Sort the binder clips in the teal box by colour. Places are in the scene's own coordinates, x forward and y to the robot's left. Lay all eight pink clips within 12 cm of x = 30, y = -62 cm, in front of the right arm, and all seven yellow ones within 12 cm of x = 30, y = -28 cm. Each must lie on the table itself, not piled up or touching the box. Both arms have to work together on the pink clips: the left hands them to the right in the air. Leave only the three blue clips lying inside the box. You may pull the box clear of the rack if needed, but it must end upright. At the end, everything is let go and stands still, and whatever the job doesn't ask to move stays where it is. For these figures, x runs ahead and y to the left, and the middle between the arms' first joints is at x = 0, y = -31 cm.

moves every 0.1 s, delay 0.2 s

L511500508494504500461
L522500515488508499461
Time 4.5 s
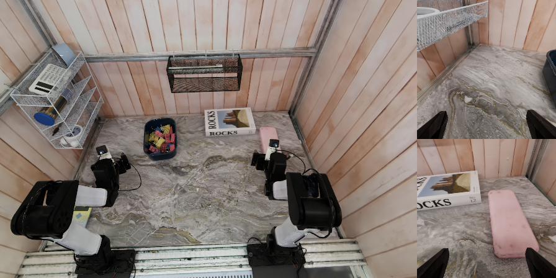C550 R560691391506535593600504492089 L386689385464529589593502537089

L533498523483512499480
L539498525481514499500
L540505521477515499500
L540512518474515500500
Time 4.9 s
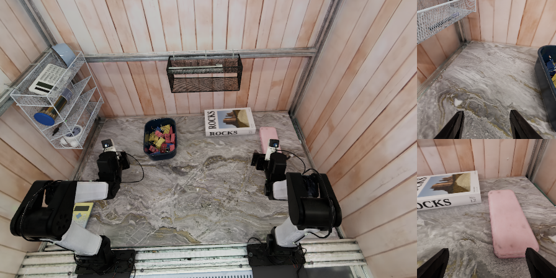C550 R560691391506535593600504492089 L392687391470537588595504530051

L539518515471516500500
L539523513470516500500
L538524511470516501500
L539522510471517501500
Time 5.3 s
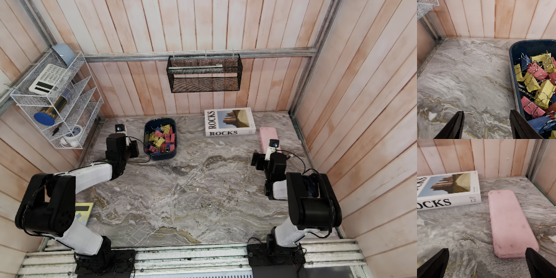C550 R560691391506535593600504492089 L404684402484553583599506515051

L539520510471517501500
L539518509471517500500
L537518507473516500500
L532518502475515500500
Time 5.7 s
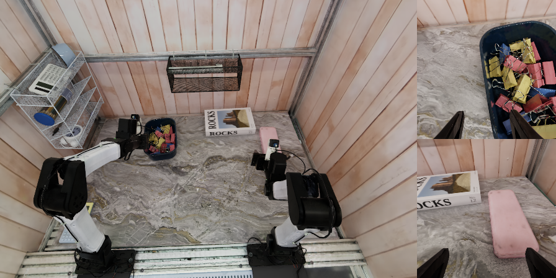C550 R560691391506535593600504492089 L416687411497571570600507498051

L526518496477513501500
L517515491482509501500
L514513491485508501500
L513510492487507501500
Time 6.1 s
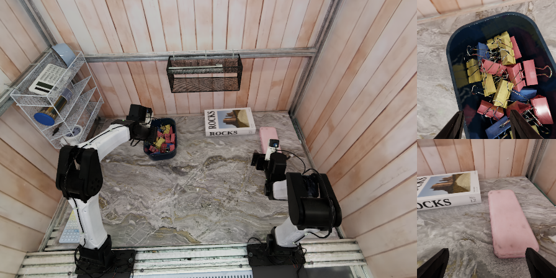C550 R560691391506535593600504492089 L425689417505583555599505484051

L514508498488507500500
L513508498490506500500
L512508496490506500500
L511508495490505501500
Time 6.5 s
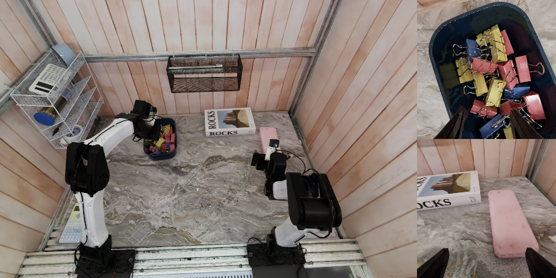C550 R560691391506535593600504492089 L428690418508588547598503479051

L511507496491505500500
L511508496491505500500
L508508494492504500500
L506507493494503501500
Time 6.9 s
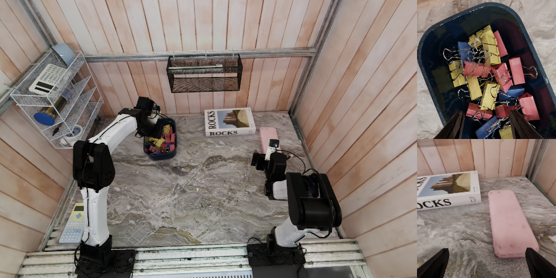C550 R560691391506535593600504492089 L431690419510590542597501475051

L504507492495503501500
L504505493496503501500
L503505495497502500500
L503504496497502500500
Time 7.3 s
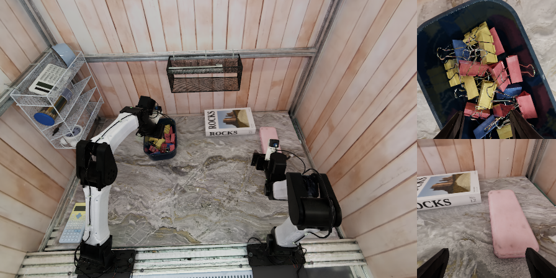C550 R560691391506535593600504492089 L432691419510592539597500474051

L503504497
L502503498
L501502498
hold
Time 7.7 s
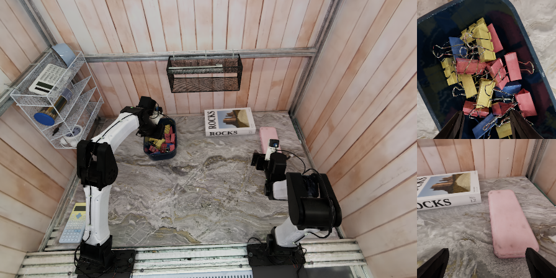C550 R560691391506535593600504492089 L433692418510592537596500473051

hold
hold
L501499502502507502487
L502498503503515505487
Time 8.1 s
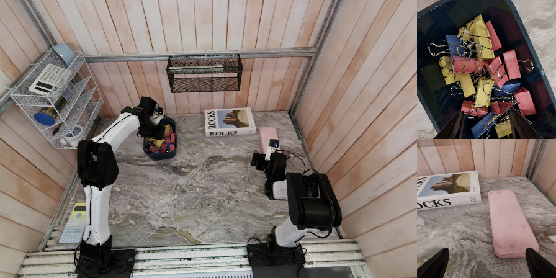C550 R560691391506535593600504492089 L433692417511593536596500472051

L502498504504521507493
L503497505505524508500
L503498505505525508500
L503498505505526508500
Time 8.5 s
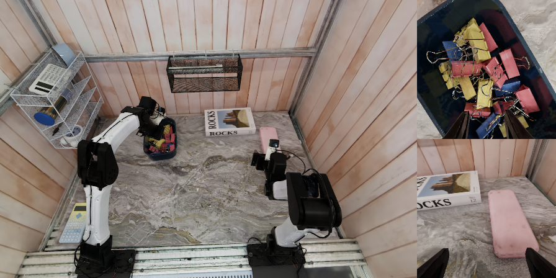C550 R560691391506535593600504492089 L433692418511593536591504460039

L503498505505526508500
L503498505505526508500
L502498505505526508500
L502498505505527508500
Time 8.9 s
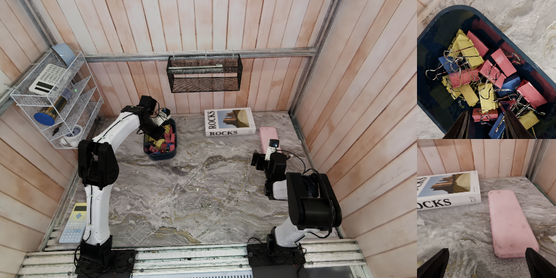C550 R560691391506535593600504492089 L434691419513592537578513439039

L502499504505527508500
L502499504504527508500
L502499503504527508500
L502499503504526508500
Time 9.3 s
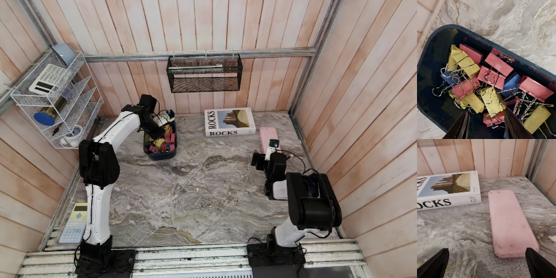C550 R560691391506535593600504492089 L436690420516591537558522421039

L501499502504526508500
L501499502504526508500
L501500501503519506500
L500501500501512503500
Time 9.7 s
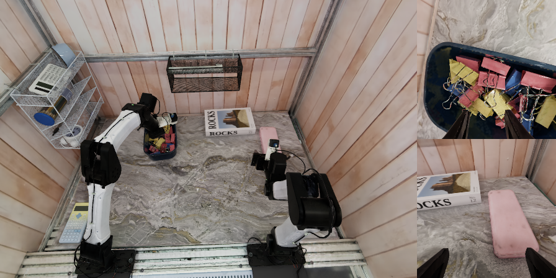C550 R560691391506535593600504492089 L437690422518591537534530411039

L499502499500506501500
L499502500
L498502499
L498502499
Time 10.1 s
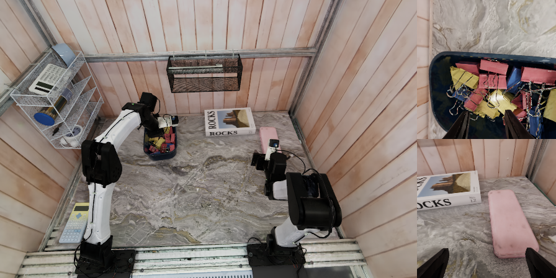C550 R560691391506535593600504492089 L437689422518591537520533408039

L498502500
L498502500
L498502499
hold
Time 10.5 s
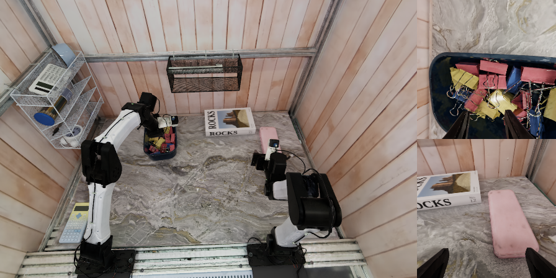C550 R560691391506535593600504492089 L437689422519591537519533408039

hold
hold
hold
hold
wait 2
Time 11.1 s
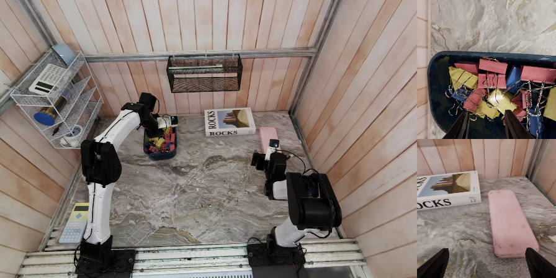C550 R560691391506535593600504492089 L437690422519591536520532407039

L500498501
L500498501
L504505503
L507511505
L511519508500499500500
L513525510
L512520508500498500500
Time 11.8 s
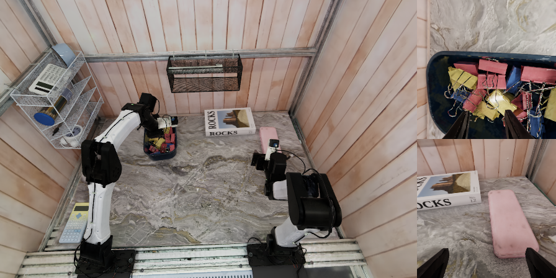C550 R560691391506535593600504492089 L437691422519591536520532407039

L511513509
L509505511504498500500
L506501510504498500500
L504502508503498501500
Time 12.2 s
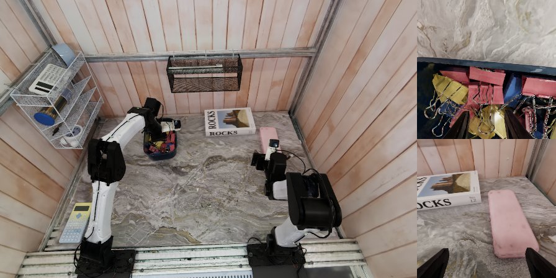C550 R560691391506535593600504492089 L439699423519592533520530407039

L504501506
L504500505
L503500504
L503499505
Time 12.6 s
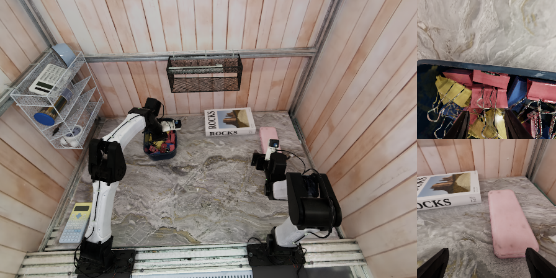C550 R560691391506535593600504492089 L440699424519592535521531407039

L504503505
L503506505
L502506504
L501506505
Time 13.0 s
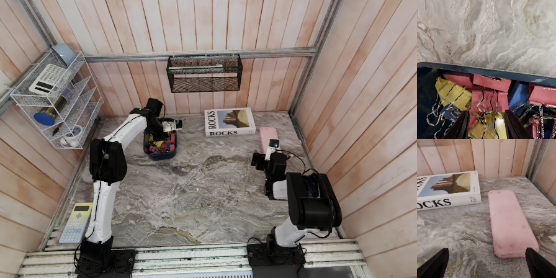C550 R560691391506535593600504492089 L440700425518592536521532408039

L501506505
L501505504
L502504505
L502504505
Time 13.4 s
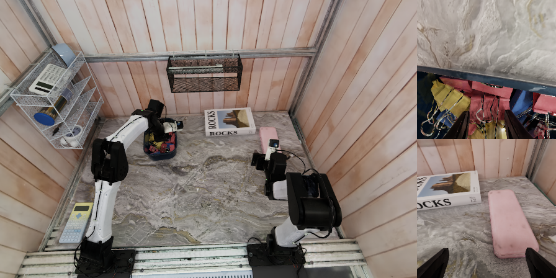C550 R560691391506535593600504492089 L441703426518592536522532408039

L501504505
L500503503
hold
L499499501
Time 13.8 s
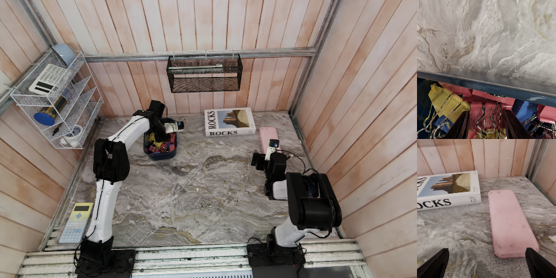C550 R560691391506535593600504492089 L442704427518591536522532408039

hold
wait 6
L499499501500500500471
L499499501500500500471
L500499500500500500475
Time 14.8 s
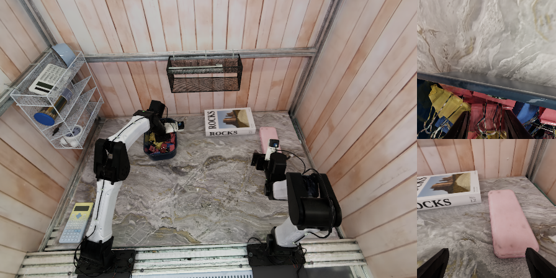C550 R560691391506535593600504492089 L442704427518591536522532408037

L500502498499501500490
L500504496498500500490
L500504496498500500490
L499492495
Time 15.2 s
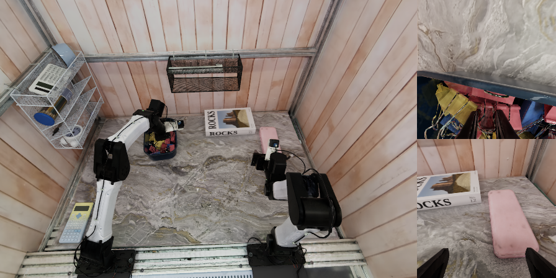C550 R560691391506535593600504492089 L442703428518591538522534409020

L497479494
L492462492
L487448491
L480439489
L474429488
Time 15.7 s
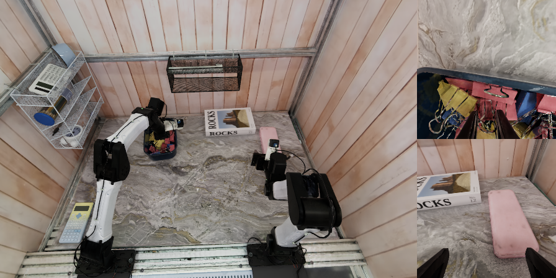C550 R560691391506535593600504492089 L441700427517592536522532408020

L480438490503502498490
L490451491503502498490
L499468490502503498490
L503476493502503498490
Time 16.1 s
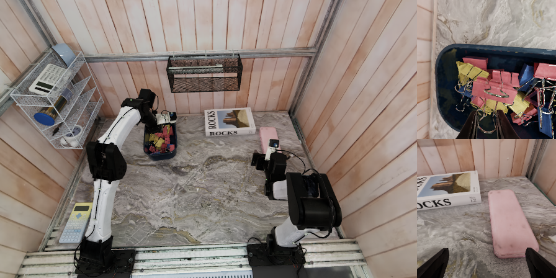C550 R560691391506535593600504492089 L433688426516592535524531408020

L504478495503503498490
L504477497504503498490
L504478498504502498490
L503481499504501499490
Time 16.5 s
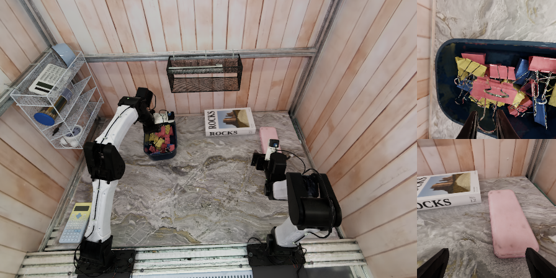C550 R560691391506535593600504492089 L432686424517593533523529407020

L502489499
L502498500
L501504500
L500507501
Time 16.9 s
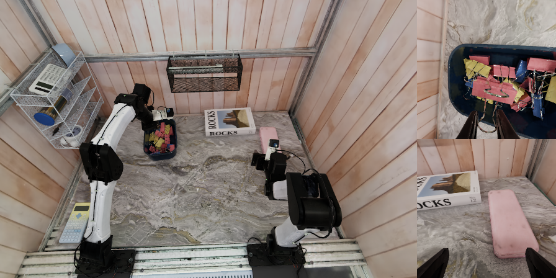C550 R560691391506535593600504492089 L433679424518591537522533408020

L499507501
L499507501
L499506501
L500505501
L500504502
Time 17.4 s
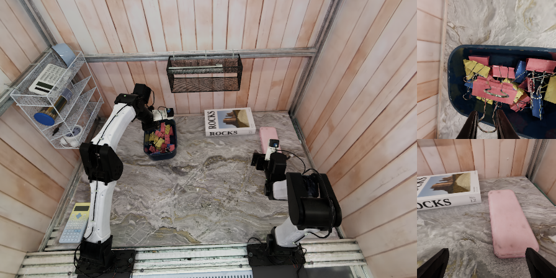C550 R560691391506535593600504492089 L433680423518591537522533408020

L500503502
L500502502
L500502502
L500502502
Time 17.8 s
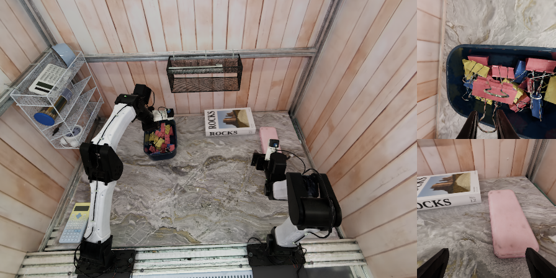C550 R560691391506535593600504492089 L434680424518591537522533408020

L499502501
L499502501
L499502501
L499502501
R486497497494500504492 L504502490503497497490
R471494494488500507492 L510502479506493494490
R460489493484500510495 L514496470509490491490
R459486493481501512500 L520472479518488488490
R475498491482503509500 L517459497521489488490
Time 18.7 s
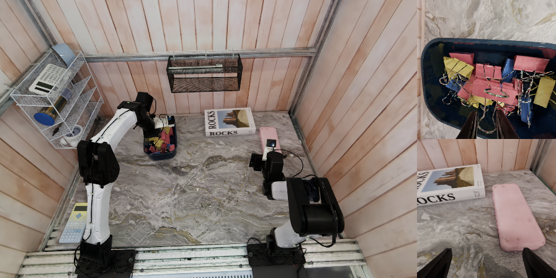C550 R554690390504541591600506493082 L434690416518593531524526407020

R476507486478504509500 L515463497521487488490
R472508483476504510500 L514473492519486487490
R475501487482503508500 L510483488513488490490
R473494488483503509500 L513480486514488489490
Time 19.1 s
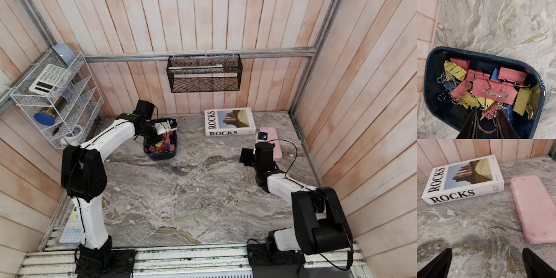C550 R543687389498555584599515493082 L440686409522587545535536414020

R471496486481503510500 L514475488517487488490
R474495488484503508500 L509477487515488489490
R471495489483502509500 L511475487515488488490
R468501485479502509500 L512475487517486487490
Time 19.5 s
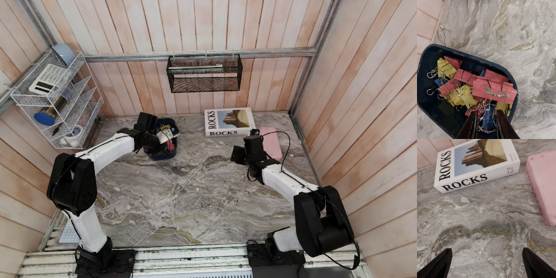C550 R532684387492567574597522490082 L444687400523582553545539420020

R473502487481502508500 L509479488514488489490
R469498486481501509500 L511479485515487488490
R467498484479501510500 L510476486516485487490
R471498486482501508500 L506479487514487489490
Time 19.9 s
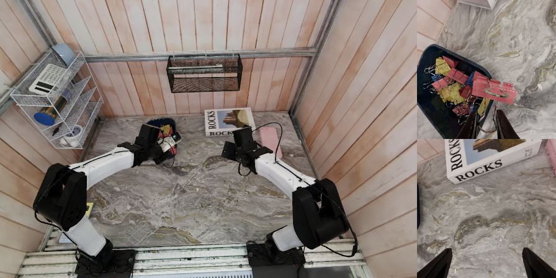C550 R523682385486576564595528486082 L448687393524575562554542428020

R467497485481501509500 L509477485515487487490
R466497482479501510500 L509477485516485486490
R471497486482501508500 L505479487514486488490
R467496485481500509500 L507478485514486487490
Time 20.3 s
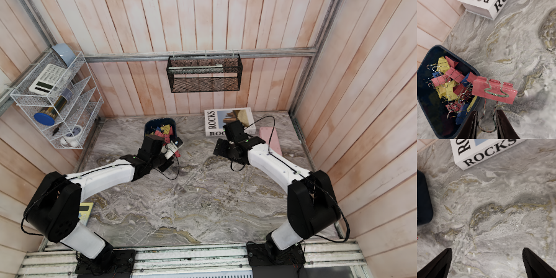C550 R513680383480584551592534481082 L452686385524567570564544437020

R465496482479500509500 L506477484516484486490
R470496485482500508500 L502480487514485487490
R467495483481500509500 L505480483514485486490
R466495481479500509500 L505478483515483485490
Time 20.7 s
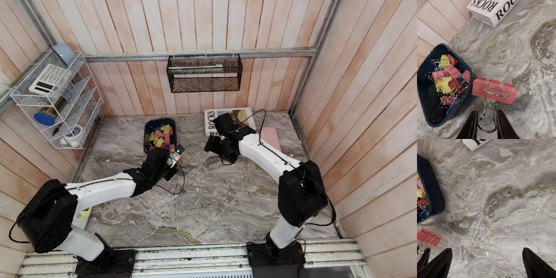C550 R502677381472588538589539476082 L457686377522559578572544446020

R470495484482500508500 L500479487514485487490
R467495482481500509500 L503480483514485486490
R465494480478500509500 L502479482515483484490
R470494484482500508500 L499481485513484486490
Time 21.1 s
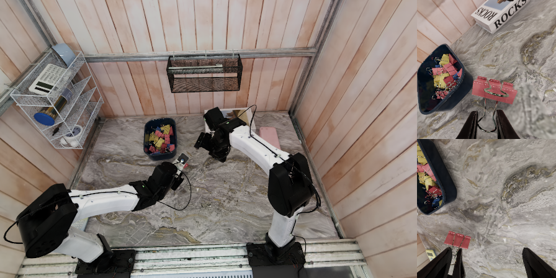C550 R492675379464590525585543470082 L462686370519551584579543456020

R466494482480499509500 L496482493510488489490
R465496479477499509500 L490484503507490492490
R471496483481499507500 L488488505505492494490
R472505483484499506500 L490491503504494495490
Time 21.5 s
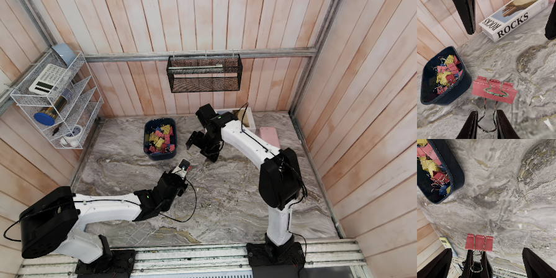C550 R482673377455589511581545464082 L465683364516541590585540466020

R477511482487499503500 L491492503503495496490
R477512486489500503500 L491493502503495496490
R479513490492500502500 L493493502503496497490
R484511494495500502500 L495493501502498497490
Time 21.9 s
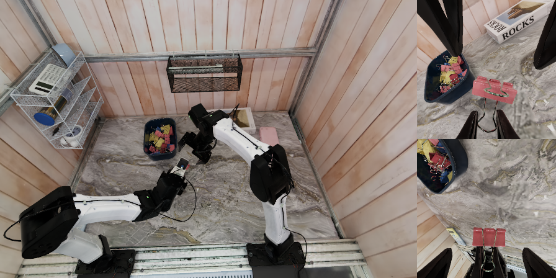C550 R473675373450587499579545458082 L464683365514539591587539470020

R487510497497500502500 L498494501
R490511497 L499497501
R492514496497500500500 L501500500
R493516495496500499500 L501502499
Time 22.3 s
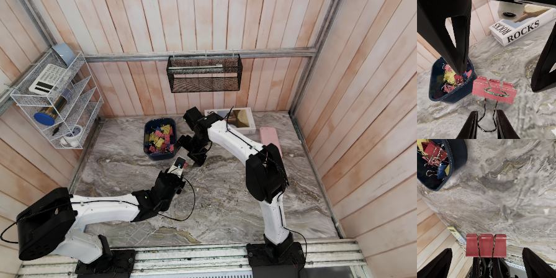C550 R469677372449586497578545457082 L462681365512537592589537473020

R492516495496499499500 L501502499
R493516495497499499500 L501502499
R495513495497499499500 L501502499
R497510495497500499500 L501502499
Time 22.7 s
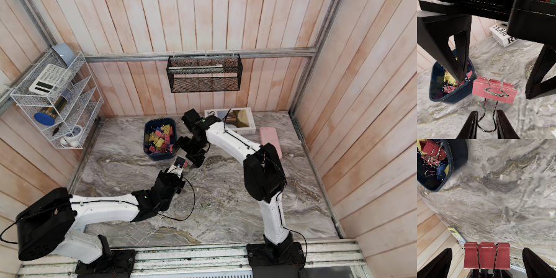C550 R467679373448586497578546457082 L462680366512537592589536474020

R497508495497500499500 L501502499
R498508495497499499500 L501502499
R499508494497499499500 L500502500
R499508494497499499500
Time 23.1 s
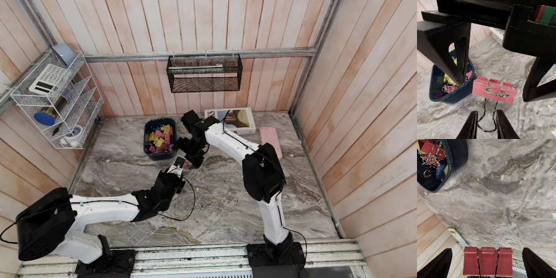C550 R466680373448585497577546457082 L462680366512537592589536474020

R499507495497499499500
R499505496497499499462 L501502499
R500502498498500499462 L501502499
R500499498499500500480
